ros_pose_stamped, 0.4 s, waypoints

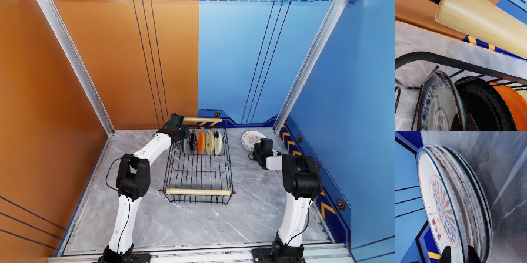R 536 -364 55, 81 -16 -56, -55 12 -83, 14. L 587 69 149, 69 -29 -66, 5 -90 44, 7. Camera -99 34 852, 70 -4 -71, -4 -100 1
right_pose: {position: {x: 0.5357, y: -0.3637, z: 0.0547}, orientation: {x: -0.556, y: 0.686, z: -0.360, w: 0.300}}
right_gripper: {position: 0.0143}
left_pose: {position: {x: 0.5872, y: 0.0690, z: 0.1486}, orientation: {x: 0.905, y: 0.106, z: 0.359, w: 0.203}}
left_gripper: {position: 0.0072}

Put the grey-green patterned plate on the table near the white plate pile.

right_pose: {position: {x: 0.4760, y: -0.3373, z: 0.1212}, orientation: {x: -0.596, y: 0.660, z: -0.337, w: 0.308}}
left_pose: {position: {x: 0.5456, y: 0.0643, z: 0.2236}, orientation: {x: 0.904, y: 0.105, z: 0.362, w: 0.202}}
left_gripper: {position: 0.0010}
